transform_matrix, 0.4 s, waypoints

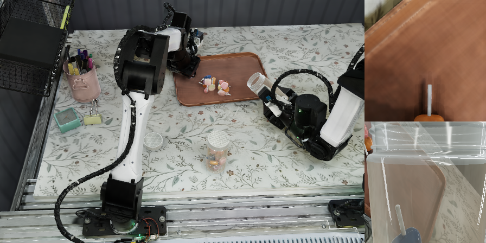R 345 -113 73, 94 27 -19, 32 -66 68, 53. L 515 125 17, 37 -27 -89, -56 -83 1, 34. Camera -399 182 861, 64 -3 -77, -4 -100 0
right matrix: -0.060 0.323 0.944 0.345 0.705 -0.656 0.269 -0.113 0.706 0.682 -0.189 0.073; gripper: 0.053
left matrix: 0.738 -0.563 0.372 0.515 -0.497 -0.826 -0.266 0.125 0.457 0.011 -0.890 0.017; gripper: 0.034

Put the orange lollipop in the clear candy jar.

right matrix: -0.060 0.323 0.945 0.345 0.706 -0.656 0.269 -0.113 0.706 0.683 -0.189 0.073; gripper: 0.013
left matrix: 0.722 -0.571 0.391 0.515 -0.499 -0.821 -0.277 0.122 0.479 0.005 -0.878 0.012
